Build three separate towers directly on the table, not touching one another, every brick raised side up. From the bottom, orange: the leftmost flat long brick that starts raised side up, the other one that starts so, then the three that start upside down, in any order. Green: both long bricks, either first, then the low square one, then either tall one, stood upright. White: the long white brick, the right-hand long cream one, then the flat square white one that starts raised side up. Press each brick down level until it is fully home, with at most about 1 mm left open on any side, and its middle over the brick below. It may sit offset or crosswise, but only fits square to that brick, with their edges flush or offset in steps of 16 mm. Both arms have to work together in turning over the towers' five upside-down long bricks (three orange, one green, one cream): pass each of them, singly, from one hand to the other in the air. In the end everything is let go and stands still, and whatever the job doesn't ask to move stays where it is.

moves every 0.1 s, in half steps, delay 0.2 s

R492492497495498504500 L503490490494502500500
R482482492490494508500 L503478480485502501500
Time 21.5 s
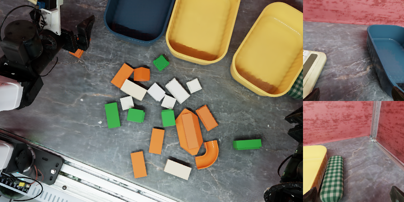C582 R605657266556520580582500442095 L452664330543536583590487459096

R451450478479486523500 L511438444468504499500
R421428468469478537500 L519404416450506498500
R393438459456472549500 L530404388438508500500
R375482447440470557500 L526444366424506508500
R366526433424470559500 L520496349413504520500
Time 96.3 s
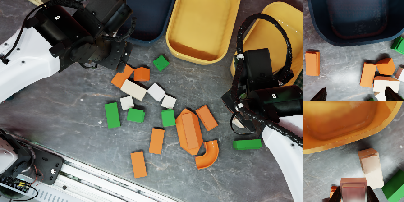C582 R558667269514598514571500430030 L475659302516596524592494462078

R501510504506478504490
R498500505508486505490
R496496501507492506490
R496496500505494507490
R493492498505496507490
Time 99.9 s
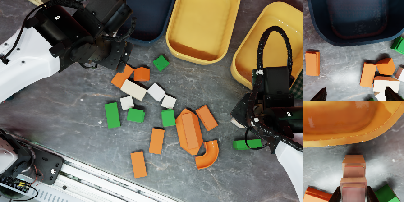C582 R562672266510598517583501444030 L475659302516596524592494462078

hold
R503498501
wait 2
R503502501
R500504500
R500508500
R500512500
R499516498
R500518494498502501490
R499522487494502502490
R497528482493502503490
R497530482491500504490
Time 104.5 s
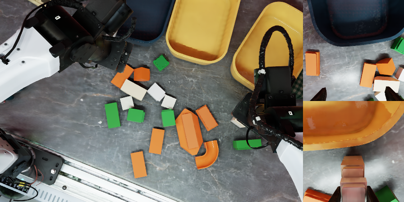C582 R563672266510598517583501444030 L475659302516596524592494462078

R493478503
R486478503
R479480501
R484482502
R493484503
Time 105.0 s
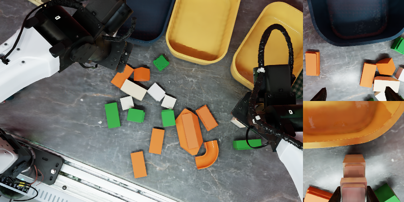C582 R562671266510598516583500444030 L475659302516596524592494462078

R501486502
R505488502
R505488502
R503488501
R501486502
R501486502
R503486501
R501486502
R501486502
R501486504
R501486504
R500486504
R500486504
R500488504
R500490504
R501494502
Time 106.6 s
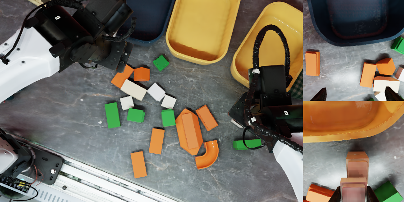C582 R561671266510598516583500444030 L475659302516596524592494462078

R501498502
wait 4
R504502499
R507502497
R509504496
R511506494
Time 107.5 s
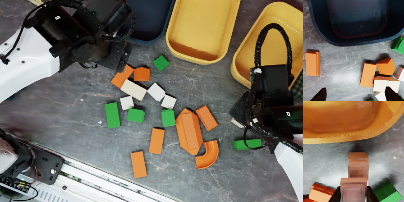C582 R561670267510598517583501444030 L475659302516596524592494462078

R506512493
R502516495
R499520492
R500522494
R500520494
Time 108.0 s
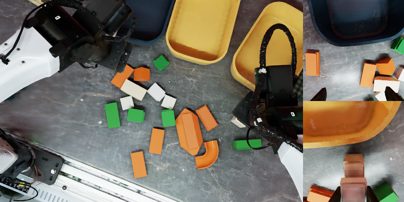C582 R563670266511598517582501443030 L475659302516596524592494462078

R500518494
R500516494
R500516494
R499516492
R500514494
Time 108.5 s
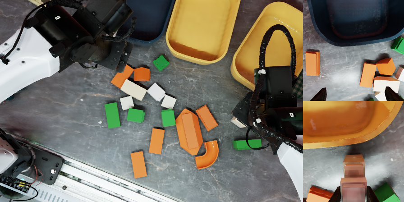C582 R563670266511598518582502443030 L475659302516596524592494462078

R499508496
R498504501
R497504499
R497504499
R497504499
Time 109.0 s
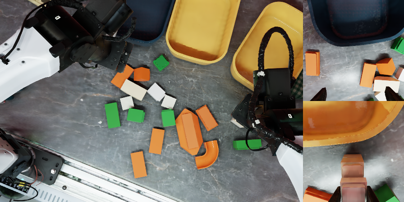C582 R563672266511598517583501444030 L475659302516596524592494462078

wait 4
R497498499
R499494498
R496490500
R491486504
R487486505
R486488508
R490490508
R498492507
R505494507
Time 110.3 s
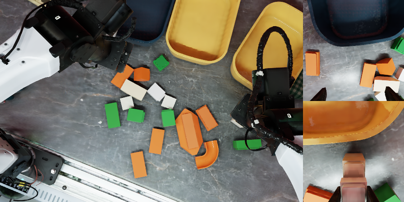C582 R562671266510598517583501444030 L475659302516596524592494462078

R508494505
R505498507
R505500507
R502502506
R502502506
R501502504
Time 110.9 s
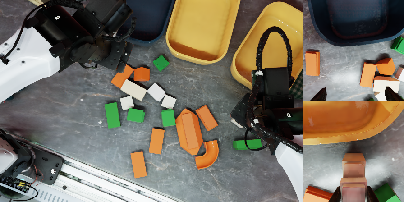C582 R562672266510598517583501444030 L475659302516596524592494462078

R501502504
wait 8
R503498501
hold
hold
R501502502
R501504502
R501506502
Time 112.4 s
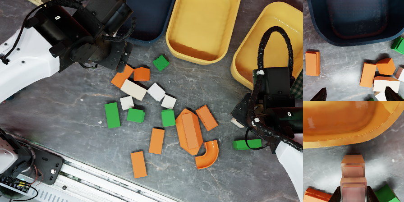C582 R563672266510598517583501444030 L475659302516596524592494462078

R500508500
R501510497
R500512494
R499520485494500500490
R499528481490500502490
R499528479490500502490
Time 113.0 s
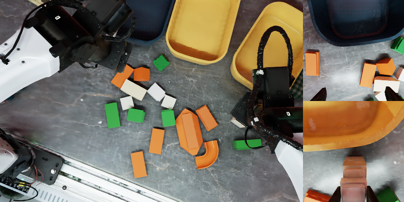C582 R563673267510598518583502444030 L475659302516596524592494462078

R498530477490500502490
R498530477489500500490
R498530477491500499490
R500530477490500497490
R498530477492500497490
R500530478491500499490
R502530478488500502490
R502530478487500505490
R500530478486500508490
R502524482489500504490
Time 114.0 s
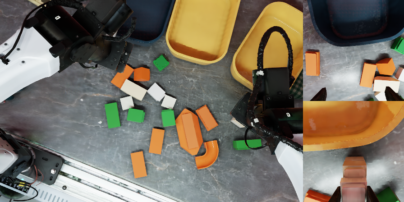C582 R563673267510598518583502444030 L475659302516596524592494462078

R501518487492500501490
R501512491495500498490
R500508496496500495490
R500508494
R502508493
R504508494
R504508494
R502508495
R502508495
R502508495
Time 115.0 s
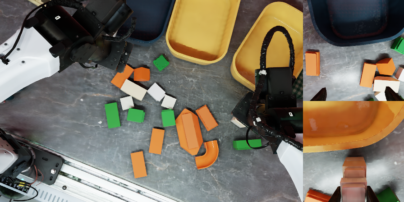C582 R563673267509598518583503444030 L475659302516596524592494462078

R502506495
R502506495
R502506495
R502506495
R500506496
R500506496
R500506496
R502506495
R502506495
R500496496
R501484497
R500474500
R500462500
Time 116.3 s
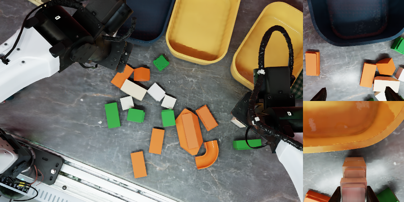C582 R563673267510598518583502444030 L475659302516596524592494462078

R500464500
R499466503
R495474504507500502490
R493474505507500502490
R485476506509500501490
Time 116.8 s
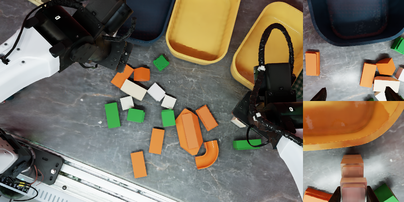C582 R563672266511598514583499444030 L475659302516596524592494462078

R477478502509500501490
R482480503509500501490
R493482503507502502490
R503484503507502502490
R505484502507502502490
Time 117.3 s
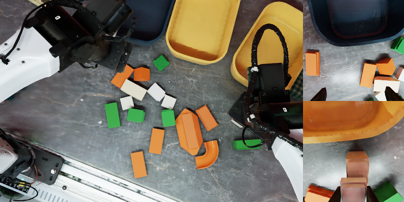C582 R561672266511598514583499444030 L475659302516596524592494462078

R503484503507500502490
R501484504507500502490
R501484504507500502490
R501484504507500502490
R501484504507500502490
R501484504507500502490
R500482504507500502490
R500484504507500502490
R499490503
hold
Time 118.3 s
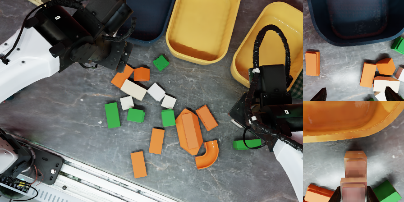C582 R561671266511598515583500444030 L475659302516596524592494462078

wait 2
R501502502
R504502500
R507504502
R509506501
R504510500
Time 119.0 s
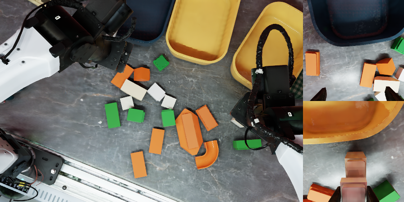C582 R561670266511598517582501443030 L475659302516596524592494462078

R502514499
R498514501
R498514501
R499510503
R498510501
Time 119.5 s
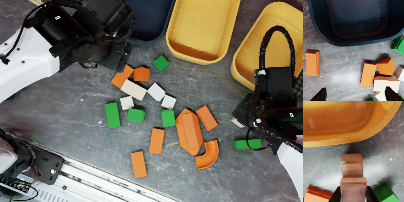C582 R563671266511598517582501443030 L475659302516596524592494462078

R498508501
R498508501
R497508499
R497508499
R497508499
R499506498
R499506498
R499506498
R499504498
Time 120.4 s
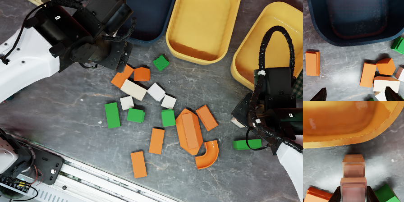C582 R563671266510598518583502444030 L475659302516596524592494462078

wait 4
R500500500
R502500499
hold
R502504499
R502506499
R502510499
R501510502
R501510502
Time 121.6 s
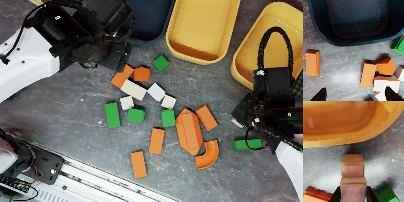C582 R563673266510598516583501444030 L475659302516596524592494462078

R501512497
R501520491494500502490
R500528483492500501490
R499530481490500502490
R499532481490500502490
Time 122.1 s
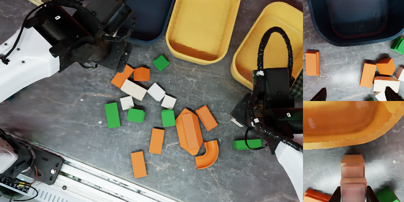C582 R563673266510598518583501444030 L475659302516596524592494462078

R499532481491500499490
R499530481491500499490
R499530481492500497490
R501530480492500497490
R502530482489502500490
R504532481488502502490
R504530481487502505490
R499530481486500508490
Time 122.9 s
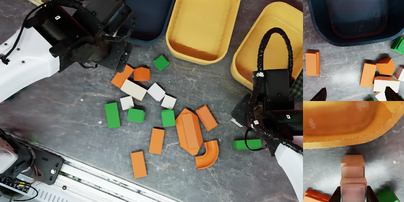C582 R563673266510598519583502444030 L475659302516596524592494462078

R501524487489500504490
R502518493492500501490
R503514497496502500490
R503508501497502497490
R502508499
R502508499
R502508499
R502508499
R502508499
R504508499
R504508499
R501508497
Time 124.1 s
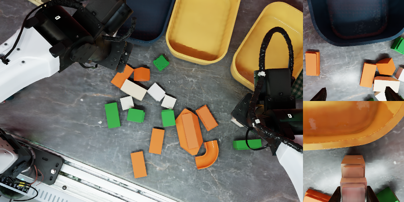C582 R563673267510598519583502444030 L475659302516596524592494462078

R500506496
R500506496
R503506497
R503506497
R503506497
R500500496
R500498496
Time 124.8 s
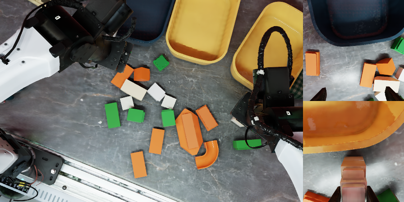C582 R563674267510598517583502444030 L475659302516596524592494462078

R500498496
R502498495
R503498497
R503498497
R500498496
R500498496
R500498496
R503498497
R501498497500500500520
R501496497500500500520 L499500498
R499496498500500500518 L501500497
R499490503 L503500497
R498480507508500499500 L529504485500508500500
